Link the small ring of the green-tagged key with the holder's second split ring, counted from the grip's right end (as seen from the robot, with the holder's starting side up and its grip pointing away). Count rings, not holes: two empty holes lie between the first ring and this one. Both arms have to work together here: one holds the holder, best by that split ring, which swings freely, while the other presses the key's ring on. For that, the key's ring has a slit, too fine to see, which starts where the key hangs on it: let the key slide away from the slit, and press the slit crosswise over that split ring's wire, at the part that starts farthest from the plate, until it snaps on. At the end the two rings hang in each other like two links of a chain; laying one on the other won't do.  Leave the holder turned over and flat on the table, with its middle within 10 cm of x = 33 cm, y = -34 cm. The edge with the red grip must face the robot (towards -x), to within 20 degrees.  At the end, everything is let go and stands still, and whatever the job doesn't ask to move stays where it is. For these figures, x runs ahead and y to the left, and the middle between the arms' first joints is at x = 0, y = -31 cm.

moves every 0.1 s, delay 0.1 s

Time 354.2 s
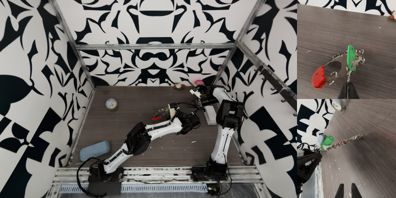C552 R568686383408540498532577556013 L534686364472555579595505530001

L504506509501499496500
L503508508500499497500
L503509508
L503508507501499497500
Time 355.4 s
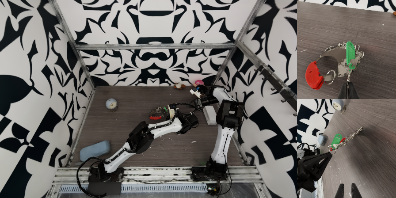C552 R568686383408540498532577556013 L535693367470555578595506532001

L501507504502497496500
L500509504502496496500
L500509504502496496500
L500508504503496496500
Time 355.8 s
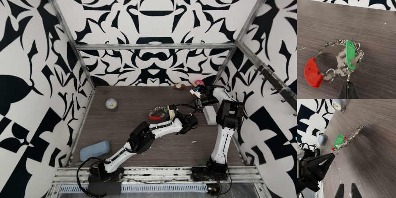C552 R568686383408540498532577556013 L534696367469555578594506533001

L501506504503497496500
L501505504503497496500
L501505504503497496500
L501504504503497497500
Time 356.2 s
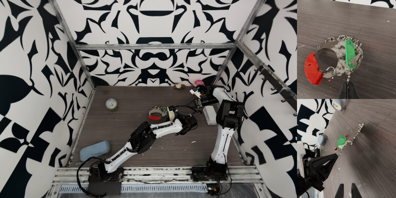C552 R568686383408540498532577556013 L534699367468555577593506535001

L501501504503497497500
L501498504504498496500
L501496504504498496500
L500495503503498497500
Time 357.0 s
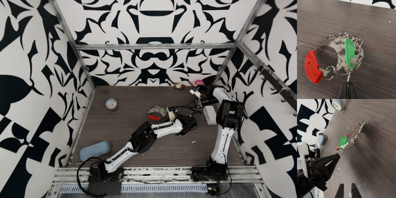C552 R568686383408540498532577556013 L534700368467554577593503537001

L500497500
L500498500
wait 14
L501501499502500501500
L502504499504501501500
L502504499505501501500
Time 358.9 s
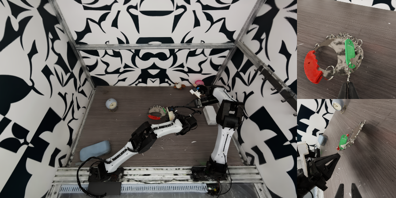C552 R568686383408540498532577556013 L534700369467553578593502538001

L503506498506501502500
L506502499507501501500
L506501499507501501500
L507505497507501502500
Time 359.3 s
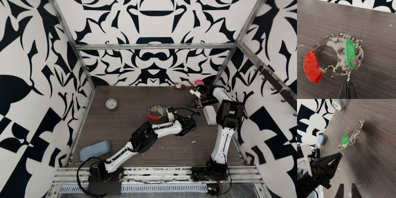C552 R568686383408540498532577556013 L533702369465549580592502538001

L507509496507502503500
L507510495506502503500
L507514495506502503500
L508514495506502504500
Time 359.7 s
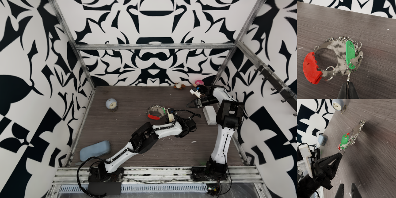C552 R568686383408540498532577556013 L534702369465544583592501538001

L507515496506501504500
L507518495505502504500
L507523495505502505500
L506524495504502505500
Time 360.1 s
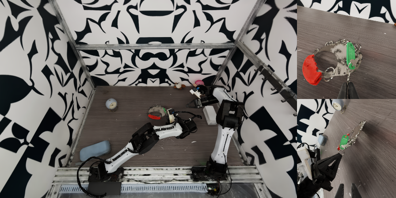C552 R568686383408540498532577556013 L535701369466540585593499538001

L506525495503502505500
L506526494503502506500
L506525494502502506500
L505526494503502506500
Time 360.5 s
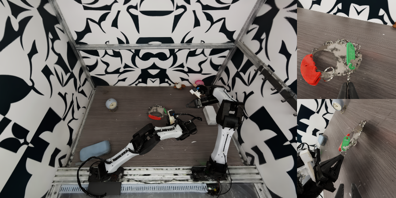C552 R568686383408540498532577556013 L536703369466535587593498537001

L505526494503502506500
L505524494503502506500
L505526494503502506500
L505526494503502506500
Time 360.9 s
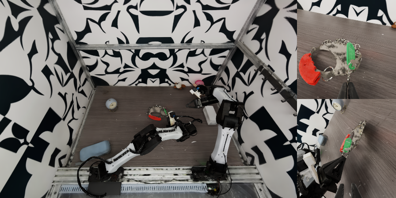C552 R568686383408540498532577556013 L536705369466532588593497537001

L505526494502502506500
L504523494501502506500
L503521494500502506500
L502519494500501506500
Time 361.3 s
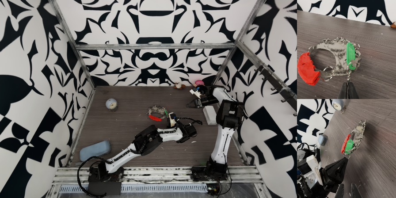C552 R568686383408540498532577556013 L537707369466530589593497536001

L502518494500501505500
L502518494500501505500
L503517495500501504500
L503514496499501503500
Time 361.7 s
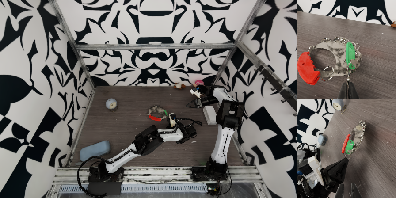C552 R568686383408540498532577556013 L537709368466528590593499536001

L502508498
hold
L502496501
L501497501
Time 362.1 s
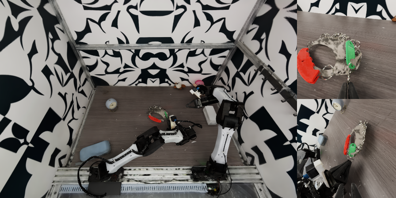C552 R568686383408540498532577556013 L538713367466528590594502535001

hold
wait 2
L499503499
L499505499
L500507499
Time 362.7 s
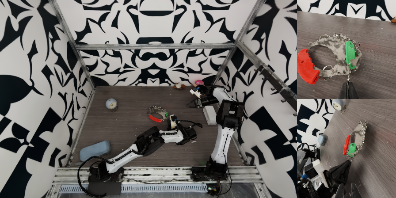C552 R568686383408540498532577556013 L538712367466528590594501535001

L500510499
L500512499
L501513499
L501512499499500500500
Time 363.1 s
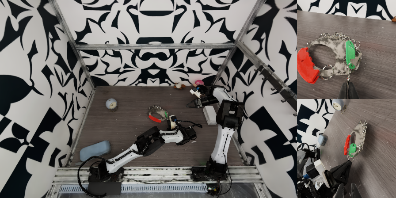C552 R568686383408540498532577556013 L538713367466528590594502535001

L502512499
L502508500
L502506500
L502505499
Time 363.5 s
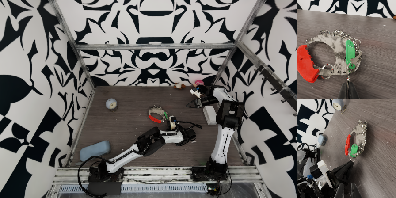C552 R568686383408540498532577556013 L538715367465528589593502536001

L502505499
L502505500
L502504499
L502503499
L502502499
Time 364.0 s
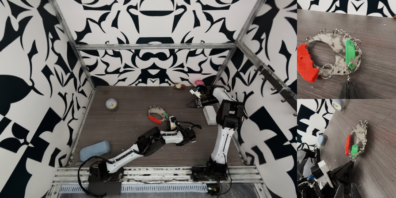C552 R568686383408540498532577556013 L538716367465528589593502536001

L502501500
L502501500
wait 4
L500503500
L500504499
L500504500499500499514
L500503499499500500507
L499502500
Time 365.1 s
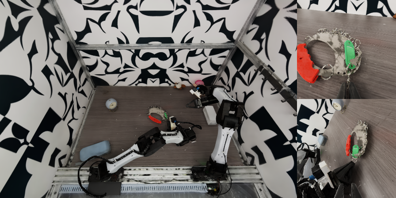C552 R568686383408540498532577556013 L538717367466528590593502535007

L499502500
L499503500
L499503500
L499503500
L499503500
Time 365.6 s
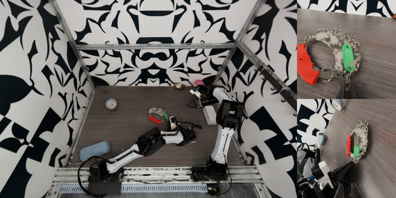C552 R568686383408540498532577556013 L538717367466528590594501535005

L499502500
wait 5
L500499498
L501497496
L502496493
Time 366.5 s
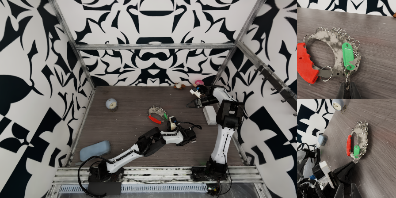C552 R568686383408540498532577556013 L538717367466529589594501535005

L503494492
L504493489
L503493488
L502494488
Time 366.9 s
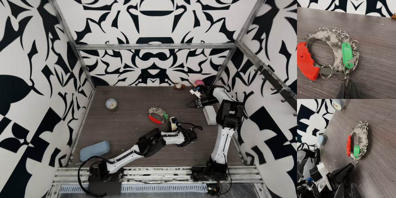C552 R568686383408540498532577556013 L540716365466529589594500535005

L500495489
L500495490
L500495490
L500495491
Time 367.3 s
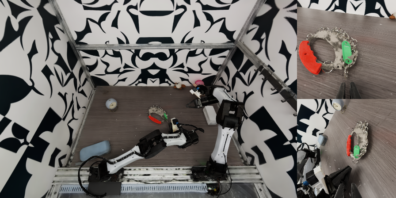C552 R568686383408540498532577556013 L541714362466529589594500535005

L499496493
L498498495
L498499497
L498499498
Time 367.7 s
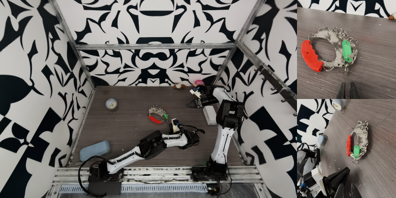C552 R568686383408540498532577556013 L541714361466529589593500536005

L499498498
L499498498
L499498499
hold
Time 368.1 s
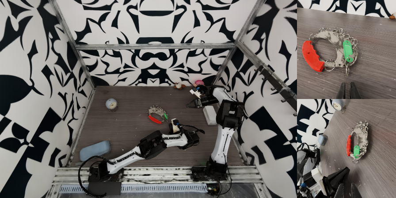C552 R568686383408540498532577556013 L541713361466529589593501536005

hold
hold
hold
hold
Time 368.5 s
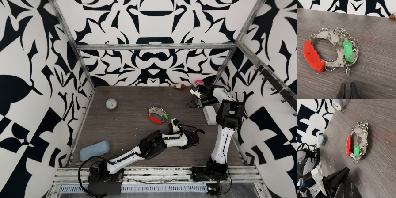C552 R568686383408540498532577556013 L541713360466529589593502536005

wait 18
R490501499502498492500 L499486499496503498500
R480503497503496485500 L498473498493505497500
R472503496505494479506 L494459496489508495500
R468499497507493475506 L497442498488509490500
R471500500509494474507 L490442498487510489500
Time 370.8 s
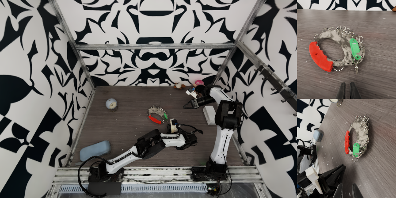C552 R561687381413550493537573558017 L536711358468534588595508531005

R477504501508496473500 L485451497486512490500
R488506503506499479500 L488472499488510493500
R490505504505499481500 L484481500488510494500
R489504504506499481500 L480483500488511493500
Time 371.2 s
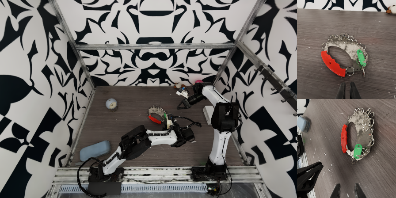C552 R551688379427567490546561565022 L530697355478546586598506521005

R488501504507499482500 L475483497488511494500
R484498505509497481508 L475475498489512492500
R482495505510497481508 L477473498490513491500
R483494507511498482500 L475479496490513492500
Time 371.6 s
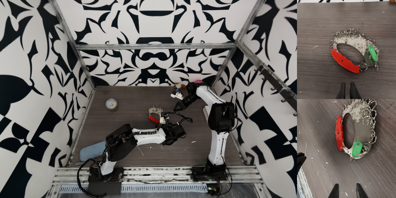C552 R546692378439578487553553567027 L519694353486556581599508512005

R483496506511498482500 L473482495491514493500
R482498506511498482500 L473483495492515493500
R482497507511498482500 L473485494492516494500
R480500507511498482508 L474485494493516494500
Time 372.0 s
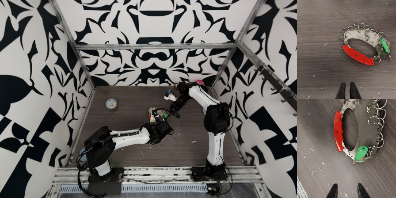C552 R539694375454588487556540573029 L505690350495565576600508500005

R479505506510499482508 L474486494494517494500
R479511504508499482500 L473489493495518495500
R479516503507499481505 L472489493496518495500
R479518503506499481505 L473489493496519495500
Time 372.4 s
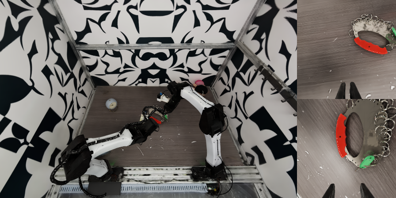C552 R530694374468594491556526579038 L491689347503571571599507488005

R480517502507500481500 L473489493497519494500
R482516503507500482500 L473489492497520495500
R484515503507500484500 L472491490496521496500
R484515504506500485500 L473492489496522497500
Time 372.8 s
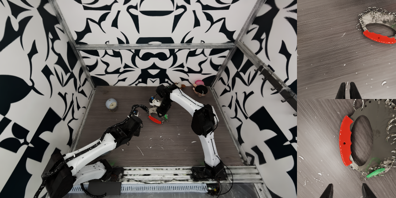C552 R521699371484598493555515582041 L477687345513574567597504477005

R487516505506501487505 L475494488496522498500
R490514505505501489505 L480495487496522498500
R494513505505501491500 L486495488497521497500
R495509506505502492500 L492494490498519496500
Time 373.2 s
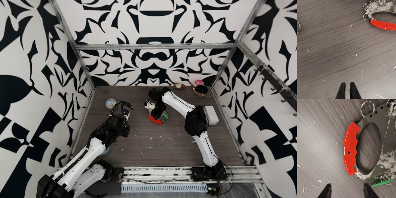C552 R516703370494600495554507584046 L464686342519578560594503466005

R496508507505502494500 L496493492500517496500
R496506507504501495500 L502491495502515496500
R496508506504501496500 L506489499503512495500
R496509507504501497500 L509488502505509495500
